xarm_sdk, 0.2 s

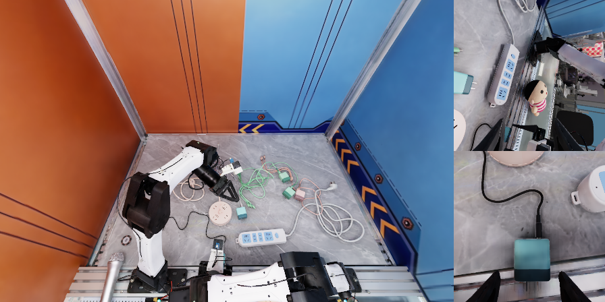R 40 94 39, 51 -7 -86, -14 -99 0, 62. L 233 34 185, -49 -74 -47, -46 -23 86, 51. Camera -57 57 793, 65 0 -76, 0 -100 0
right.set_servo_cartesian([39.9, 93.8, 39.2, 179.9, -31.0, -7.8])
right.set_gripper_position(561)
left.set_servo_cartesian([232.8, 33.9, 184.6, 118.5, -13.1, -40.6])
left.set_gripper_position(459)

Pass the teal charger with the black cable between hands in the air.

right.set_servo_cartesian([47.8, 91.0, 26.2, 179.2, -30.9, -6.8])
right.set_gripper_position(557)
left.set_servo_cartesian([233.0, 33.8, 184.5, 118.5, -13.0, -40.6])
left.set_gripper_position(451)
